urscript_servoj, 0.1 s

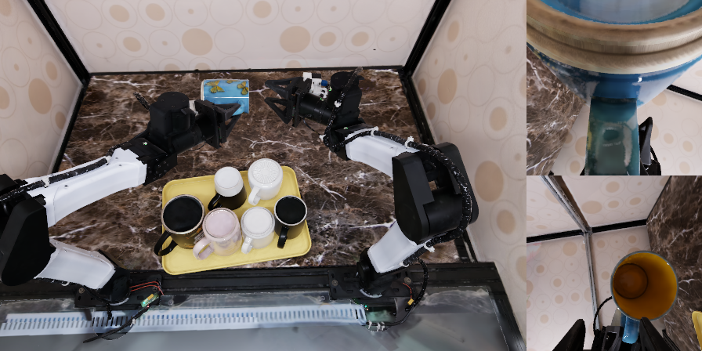R joints 16 90 50 36 -43 95, 397 -74 252, 52 85 -6, -15 3 -99, 47. L joints -37 82 52 15 8 -102, 352 12 238, 68 -68 -27, 36 -1 93, 18. Camera -167 -45 821, 51 -1 -86, -3 -100 -1
servoj([0.2741, 1.5713, 0.8744, 0.6223, -0.7423, 1.6513]) # right
rq_move(128) # right
servoj([-0.6455, 1.4375, 0.9026, 0.2555, 0.1405, -1.7832]) # left
rq_move(207) # left

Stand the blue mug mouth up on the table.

servoj([0.3237, 1.6512, 0.9411, 0.6457, -0.6922, 1.6526]) # right
rq_move(106) # right
servoj([-0.6433, 1.4384, 0.9025, 0.2450, 0.1475, -1.7833]) # left
rq_move(255) # left
